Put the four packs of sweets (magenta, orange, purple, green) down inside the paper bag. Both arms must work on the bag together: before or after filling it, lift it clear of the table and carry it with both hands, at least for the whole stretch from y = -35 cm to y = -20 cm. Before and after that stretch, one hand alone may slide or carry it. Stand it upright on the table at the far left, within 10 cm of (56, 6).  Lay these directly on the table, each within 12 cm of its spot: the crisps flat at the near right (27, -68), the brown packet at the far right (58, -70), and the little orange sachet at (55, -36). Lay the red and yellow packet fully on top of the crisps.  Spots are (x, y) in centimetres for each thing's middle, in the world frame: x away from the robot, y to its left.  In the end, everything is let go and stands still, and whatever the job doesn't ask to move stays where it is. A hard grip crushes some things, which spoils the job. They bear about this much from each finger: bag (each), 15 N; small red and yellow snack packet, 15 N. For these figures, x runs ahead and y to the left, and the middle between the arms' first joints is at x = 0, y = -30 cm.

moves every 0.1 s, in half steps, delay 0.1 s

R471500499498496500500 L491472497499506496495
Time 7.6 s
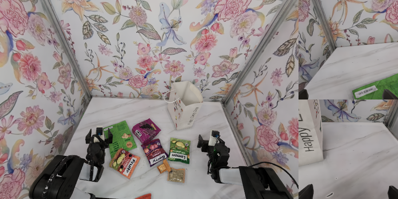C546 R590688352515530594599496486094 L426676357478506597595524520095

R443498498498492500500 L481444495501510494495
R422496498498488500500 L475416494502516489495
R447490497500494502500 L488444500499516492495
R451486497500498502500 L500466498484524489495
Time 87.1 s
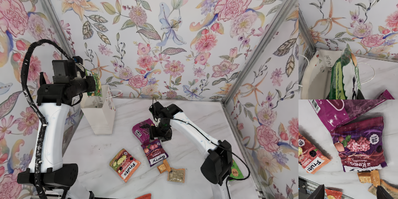C546 R509676337479598494596522518066 L428603379502553585600491504026

R507548495506472475500 L462536513484502515500
R509542496506474477500 L469540508484502513500
R509536496506476477500 L473536509484502511500
R509530496505478481500 L475532508485502509500
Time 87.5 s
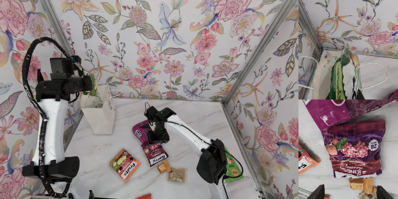C546 R508682336488599495594512531066 L423605382498556583600497504026

R511522496503484483500 L481530505489502506500
R511522496503486483500 L486530499489502504500
R511522494503486483500 L491526497491502504500
R511524492503484481500 L495526497490502502500
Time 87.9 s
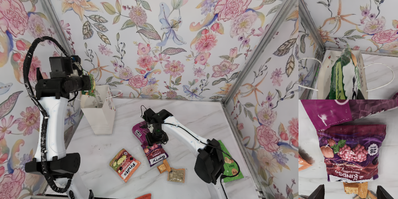C546 R508685336494600497592507538066 L421606383497557582600499504026

R510526490503482481500 L495524497490500502500
R511522494501486484500 L495524497490500502500
R513516496500490488500 L495524497492500501500
R513510496498494490500 L496520499494500501500
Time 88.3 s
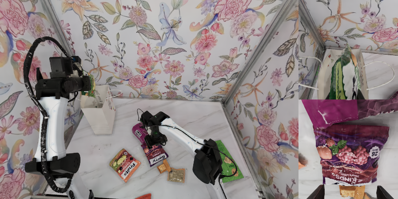C546 R508687336498600498590502544066 L421607382497559581600500504026

R511506496499496492500 L496514501
R511506494499498492500 L500492498
R511506494499498492500 L500488498
R511506494497500492500 L500488498
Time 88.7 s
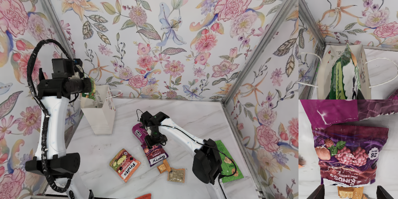C546 R508687336499600499589501545066 L420611382497561579600500504026

R509504492497500494500 L500488498
R505504495 L500488498
R503498495 L500488498
R501498496 L500488498
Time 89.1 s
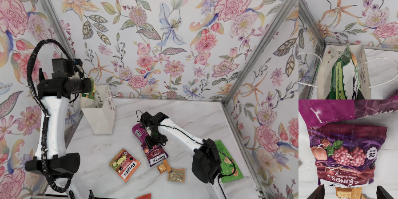C546 R509688336501600499589499546066 L420611382497561579600500504026

L500488498
L502488498
L502490498
L502490498
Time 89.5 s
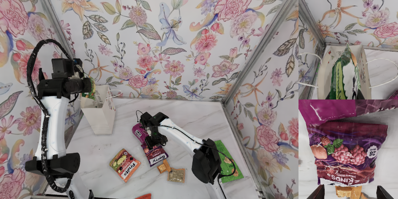C546 R509688335502600498589499546066 L420610383497561579600500504026

L502492498
hold
hold
hold
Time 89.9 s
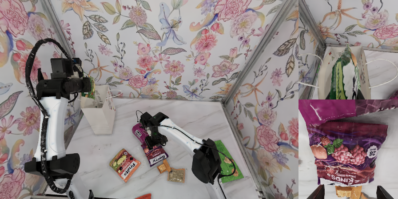C546 R509688335502600498589499546066 L420609382497560580600500504026

hold
R491512516 L502530510489500498500
R481526530500504502500 L501560516479500496500
R476530537 L502576520475502494500
R476534537503506504500 L502608536467502488500
R478528534503506504500 L500626545465502484500
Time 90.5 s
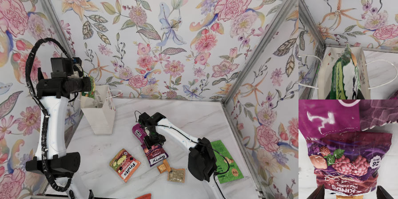C546 R507694338503600497589498546066 L421611384498562579600500503026

R476524537505508505500 L499630549464500480500
R479524532505506505500 L499634541464500478500
R488526522505504505500 L502634532463502476500
R491526518505504505500 L504630524463502474500
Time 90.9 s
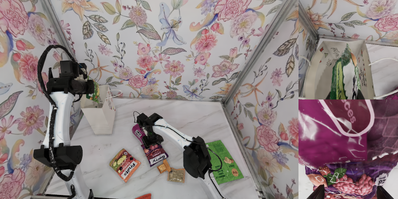C546 R505698340503600497590498544066 L420626391504571571600492502026

R494530513503504506500 L505634517461504476500
R494532511 L507644515458504479500
R494532511 L508648509456504483500
R494522513503502504495 L507650505453504486500
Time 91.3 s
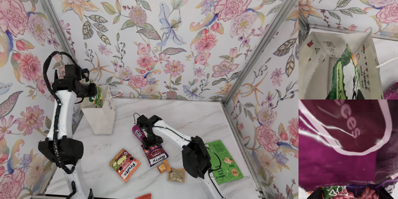C546 R504702340503600497590499544066 L420638395511577563599485502026

R494514511503502504495 L506652499452504490500
R496508511503502504495 L504648497452504492500
R497508509503502504495 L503638485454506494500
R499508508500502502495 L504622475460506495500
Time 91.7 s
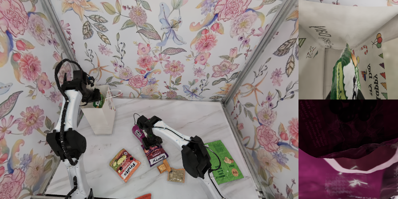C546 R504703341502600498590499544059 L420656397514586549598482503026

R497506509500502502495 L505598469467506496500
R497502509500502502495 L505594469471504495500
R497502509500502502495 L504584475477504496500
R497498507503502504495 L502578479479502496500
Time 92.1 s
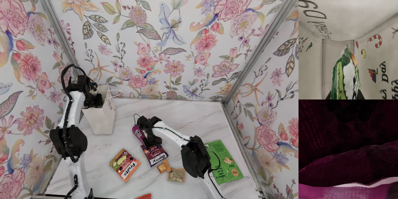C546 R504704341503600498590499543052 L421666395515590540598482503026

R495496507503500504495 L503558481483502497500
R497496505502500502495 L501548486487502496500
R498496502500500502495 L501550484485502497500
R498496502500500502495 L502552479483502497500
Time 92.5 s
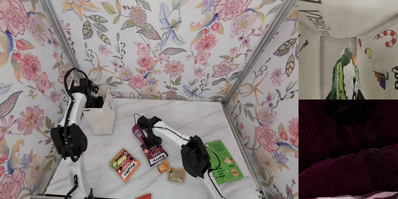C546 R504704342502600498590499543047 L421671395515591538598482503026

R498496502500500502495 L502550479483502497500
R498496502502500500495 L502554479483502497500
R498496502502500500495 L504556477481502497500
R498496500 L504554477481502497500
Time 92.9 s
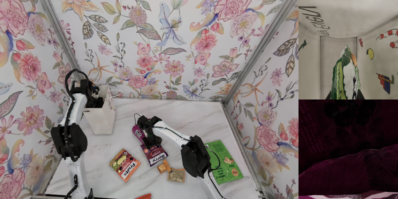C546 R504704342501600499590499543044 L421673395516591538598482503026

L504548477483502497500
R500498498500500500508 L504546477483502497500
L504544475483502495500
L504540475483500497500
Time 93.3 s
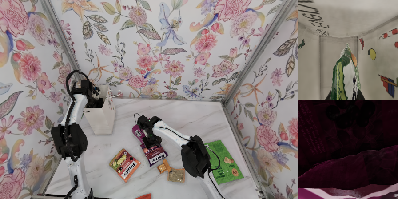C546 R504704342501600499590500543043 L421674395516591538598482502026

L504540475483500497500
L502534477485500497500
L501524484487500496500
L502518487491500497500
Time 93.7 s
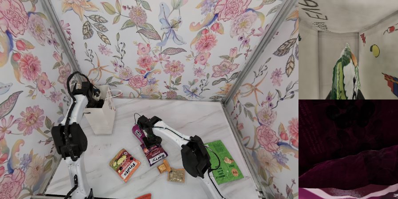C546 R504704342501600499590500543043 L421677393516593534598481503026

L501516492491500497500
L501512496
L502510498
hold
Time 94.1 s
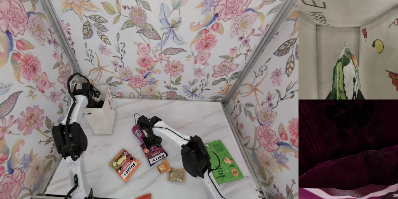C546 R504704342501600499590500543043 L421680391518594529598480504026

L499490506
L499488506
L499490506
L500496502
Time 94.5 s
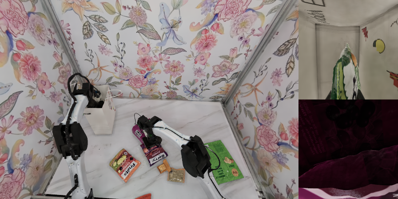C546 R504704342501600499590500543043 L421679392518594530598480504026

L500496502
L498496502
L500496502
hold
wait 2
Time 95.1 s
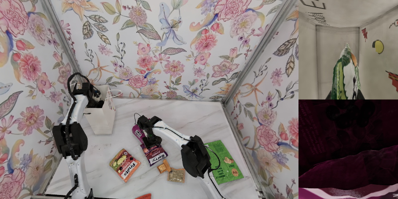C546 R504704342501600499590500543043 L421679392518594530598480504026

R502492498 L500500500502500502516
R502484498 L500500500502500502516
R503480493 L500470502504500501510
R505476491 L500442500508498501500
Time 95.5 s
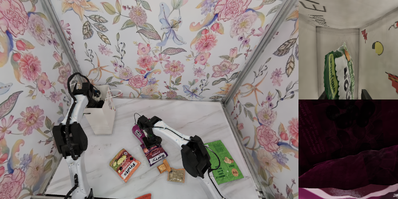C546 R504704342501600499590499543043 L421678393517593531598481504041

R506474489 L500416500510498500500
R510438486 L501394504518496501500
R513406483 L500378502522494500500
R514380485 L500374490526492499500
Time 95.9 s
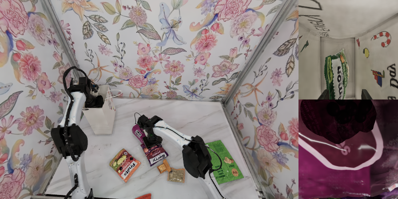C546 R505700341502600498591499542043 L421664396516590541598481502041

R512364488 L502362477530490499500
R512374486499508508500 L501354469535490504500
R517392479494518511500 L499348470540490509500
R514418475491524516500 L499366472535490516500
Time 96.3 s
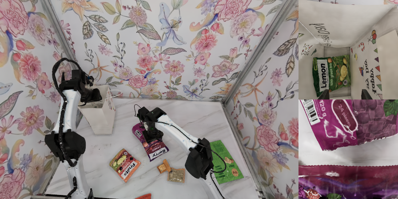C546 R504682342497600502591502540043 L421643393514581556598482501041

R509432480489528520500 L496388476530490519500
R504440487490530522500 L495410481524490522500
R495442493492530526500 L497412474522494522500
R489442496495530527500 L497404460524494522500
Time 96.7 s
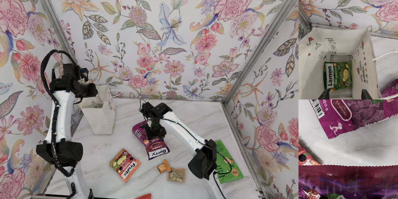C546 R505674340489599498596511527043 L420630389506575566599490503041

R487444496495528527500 L497396450526496522500
R486444499495530529500 L511404437525496516527
R482448501495530529500 L529424432522496510527
R480450503497530529500 L539446436517496503515
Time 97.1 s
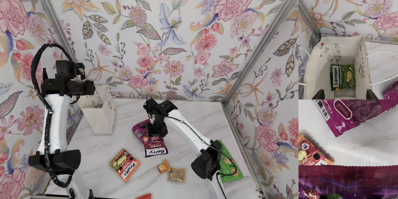C546 R504668340479598497597522512043 L422616380500568574600497502067

R480454503495530529500 L547460443518494497500
R481458505495530529500 L549468447520492488500
R481460507495530529500 L553474444522490484500
R483468507496522523500 L536472463520490486500
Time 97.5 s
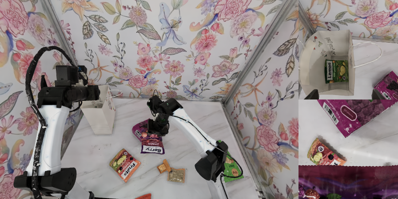C546 R503663340468595498595532497043 L432614369504564576600493500068

R481466507496520525500 L537472467524490484500
R479464510497522527500 L540482464525490479500
R479460510497526529500 L552494452522490476500
R481462509500520524500 L541482466521492480500
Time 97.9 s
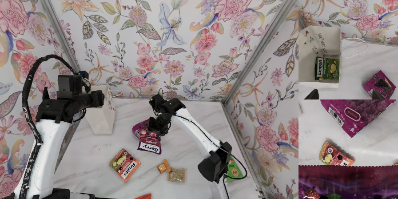C546 R502661341461592499591539485043 L440614360509559580599485500068

R480460512500520524500 L539476469526490477500
R478460514499522527500 L541486468526490475500
R480462514497526529500 L553504456525490471500
R484466513498520525500 L537490469522492476500
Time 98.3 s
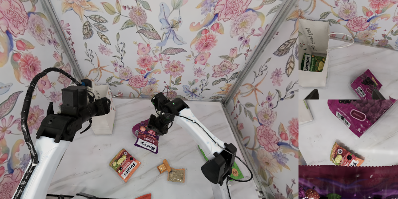C546 R500658341454589502585545474043 L449615352515552584597475498068

R480460516498520525500 L534486472526490473500
R479456518499522529500 L536492471525490471500
R479454518497524531500 L551510456525494467500
R482458513501518526500 L533498470520492474500
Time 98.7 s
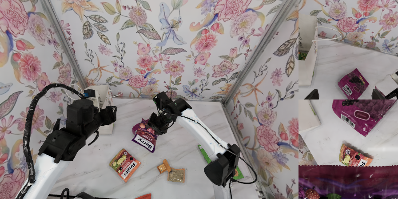C546 R499656343448585505578550463043 L457618344522543587593464494068

R480454516501520526500 L528492473521490472500
R479456518499520527500 L534496472523492468500
R481456520497524529500 L547516457522496466500
R483462517500518524500 L531506470517494473500
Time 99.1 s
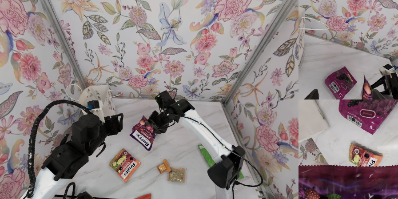C546 R497652344442581509569555453043 L465622337530535589588455488068

R485460517501520526500 L524498475519492470500
R483456517501518526500 L523498480517490469500
R485456517499518527500 L530512472515494471500
R485456519501516526500 L526508475514494473500
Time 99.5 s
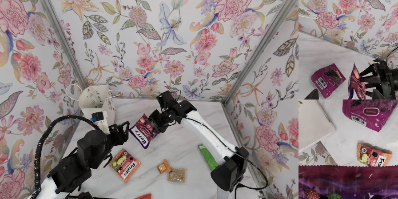C546 R497650345437577512560558444043 L472626331536526590582446483068

R487464517502512522500 L508496490512492478500
R488466514503510520500 L503494493511492480500
R488466512505508517500 L503494493509492480500
R490466512505506517500 L506500491507494482500
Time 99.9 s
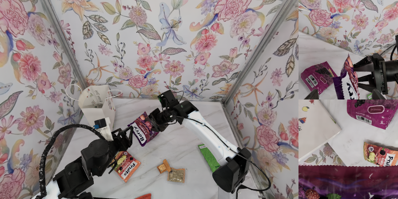C546 R496649347435574515553559439043 L474627328537520590578441481068

R490466512505504517500 L508504490505496485500
R490466512505504517500 L505504493506494487500
R490468510507504515500 L503502493506494487500
R491468508507504515500 L505502491504494487500
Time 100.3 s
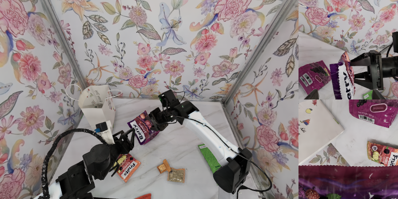C546 R496648347433573516549559436043 L477628326539518590576438479068

R491468508507504515500 L503502491504494487500
R491468508506502513500 L499500496504494489500
R491470508508500513500 L494500501503494491500
R491472508508498511500 L492498501503494493500
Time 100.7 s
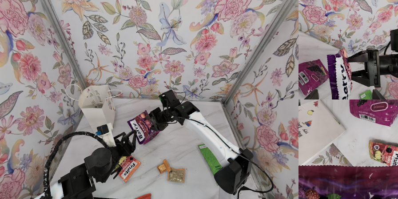C546 R496647347433572517546559434043 L478629325540516590574436478068

R491472508510498510500 L492498501503494493500
R491472508510498510500 L494500501503494495500
R493474507510498510500 L492502501501494496500
R495480505507498507500 L496502501
